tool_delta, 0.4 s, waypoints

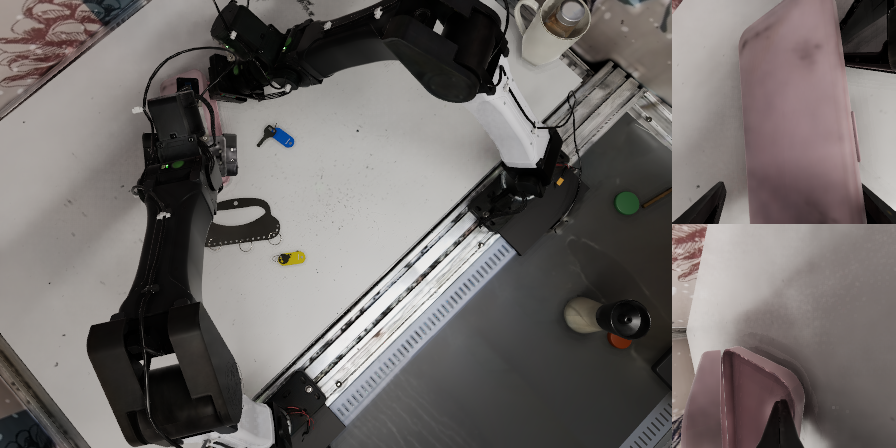R -230 751 365, -76 64 -1, 63 75 20, 0. L -247 711 243, -32 84 45, 95 30 11, 93. Camera 770, 0 99 16, 100 0 0

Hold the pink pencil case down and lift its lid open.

R493529504489499504500 L503415485490502489500
